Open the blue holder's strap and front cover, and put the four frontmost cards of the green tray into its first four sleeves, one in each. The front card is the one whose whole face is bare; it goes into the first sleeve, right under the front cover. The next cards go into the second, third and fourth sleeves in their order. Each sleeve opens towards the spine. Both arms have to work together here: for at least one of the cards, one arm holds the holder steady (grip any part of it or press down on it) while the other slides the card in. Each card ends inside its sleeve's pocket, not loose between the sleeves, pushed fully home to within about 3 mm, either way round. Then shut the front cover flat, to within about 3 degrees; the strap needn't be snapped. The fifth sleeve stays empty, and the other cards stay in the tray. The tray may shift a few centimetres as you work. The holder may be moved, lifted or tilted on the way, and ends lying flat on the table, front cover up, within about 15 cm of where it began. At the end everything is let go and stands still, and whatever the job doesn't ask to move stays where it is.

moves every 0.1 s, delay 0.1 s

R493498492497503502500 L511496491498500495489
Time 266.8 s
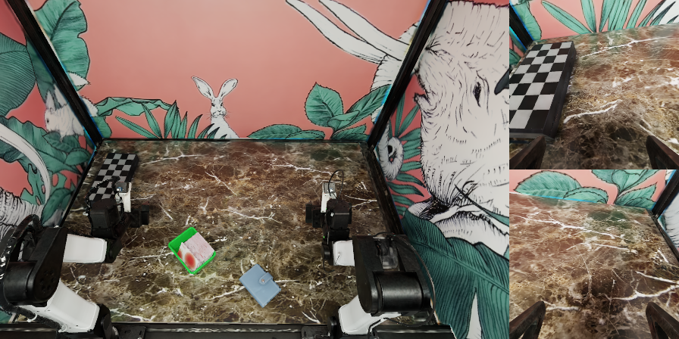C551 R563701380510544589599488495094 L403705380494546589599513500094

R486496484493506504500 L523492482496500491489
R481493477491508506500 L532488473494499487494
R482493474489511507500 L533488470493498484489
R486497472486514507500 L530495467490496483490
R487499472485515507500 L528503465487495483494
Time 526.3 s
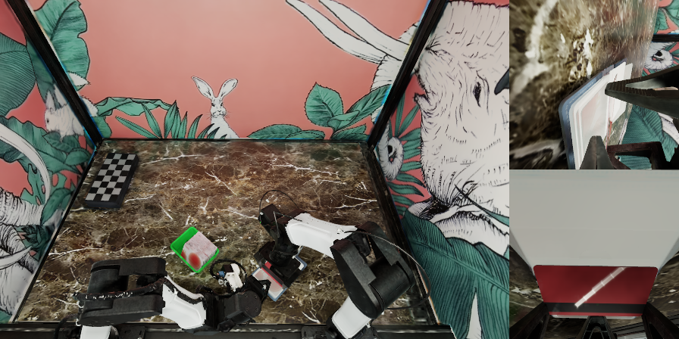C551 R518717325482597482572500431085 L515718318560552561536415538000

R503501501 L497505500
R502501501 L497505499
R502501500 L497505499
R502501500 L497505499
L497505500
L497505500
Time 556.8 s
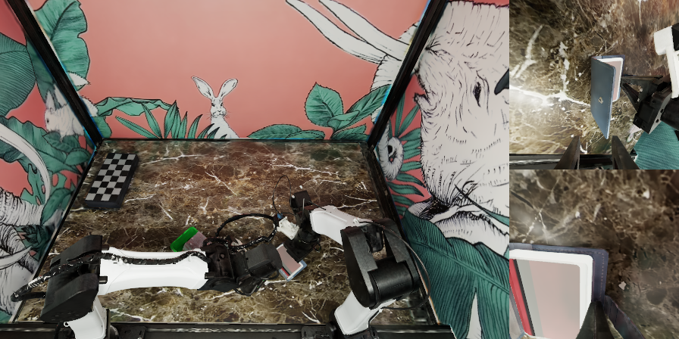C551 R535720342486599501576510564000 L513698320540585535564447555029

R484500489497498508500
R487500491497499508500
R490500494497499506500
R492500495497500505500
R492500496498500505500
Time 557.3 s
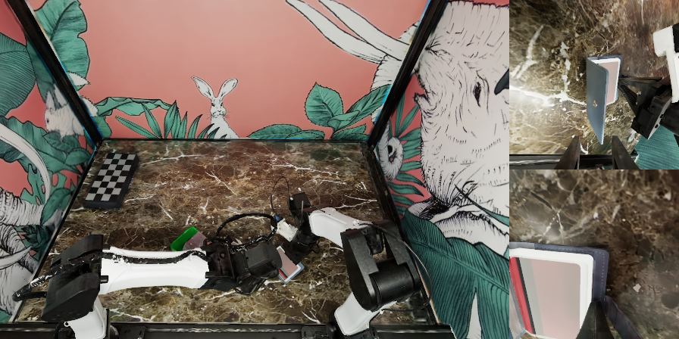C551 R533720340482598499575514565000 L513698320540585534565447555029

R494500497498500503500
R496500498
R498500500
hold
R502500502
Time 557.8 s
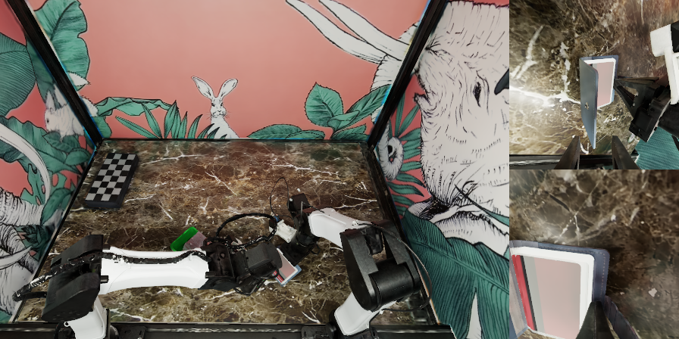C551 R531720339478598497574518565000 L513698320540585534565447555029

R502500502
R502500503
R502500503
R502500502
R502500502
R502500502
R502500502
R501501502 L501498506501501500500
R502502502 L503496511501503500500
R502502502 L507496514501504500500
R501503502 L510498513500504500500
R501503502 L513500510500503500500
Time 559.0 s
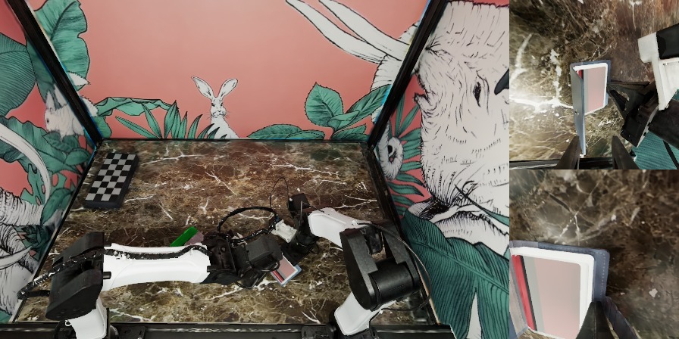C551 R531720339479598497574518565000 L515697325541584535565446553029

R501503502 L514502508499503501500
R501503502 L511505506
R501503502 L507508504
R502503502 L501513500
R501503502 L499515498
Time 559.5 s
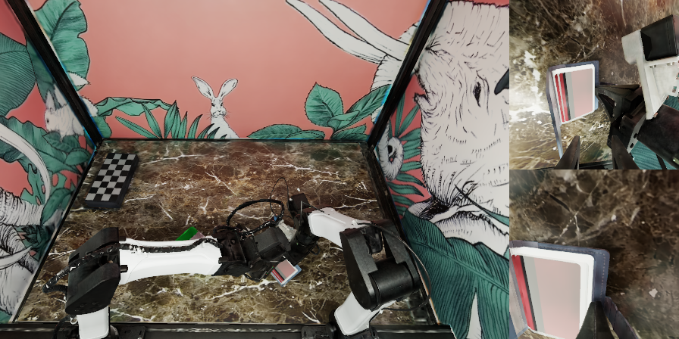C551 R531720339479598497574518565000 L519699328541585534566447553029

R501503502 L499516497
R501503502 L496519496
R502503502 L493523494
R501503502 L492525493
R501503502 L492523493
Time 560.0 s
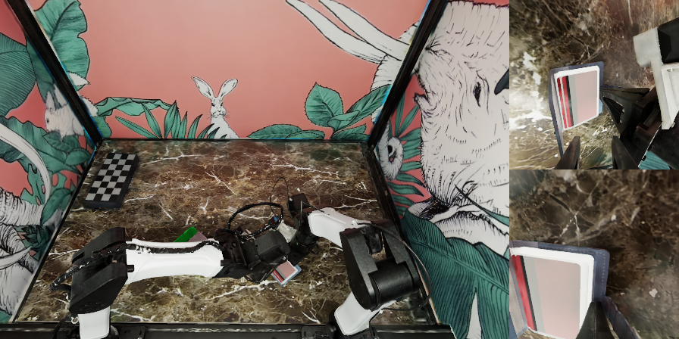C551 R531720339479598497574518565000 L519703328542584534566446552029

R501503502 L493522492
R501503502 L494522493
R501503502 L496522493
R501503502 L497522494
R502503502 L498521495
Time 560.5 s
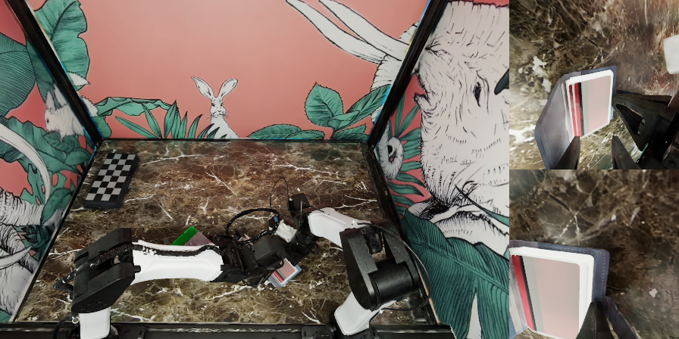C551 R531720339479598497574518565000 L518709328542584534566446552029

R501503502 L498518495
R501503502 L498517495
R501503502 L497517495
R501503502 L496518495
R501503502 L496517495
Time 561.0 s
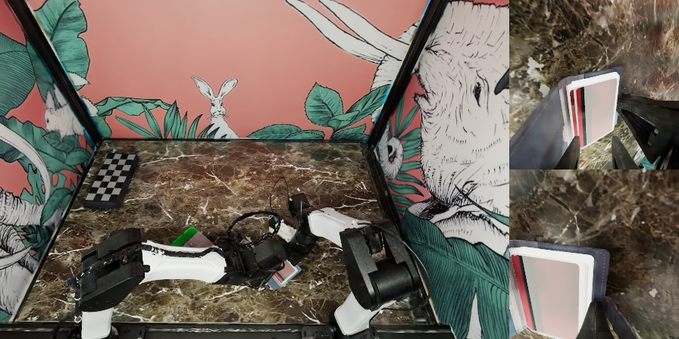C551 R531720339479598497574518565000 L519712328543584534565445552029

R502503502 L495514495
R501503502 L495511495
R501503502 L494509494
R502503502 L494509494
R501503502 L493509494
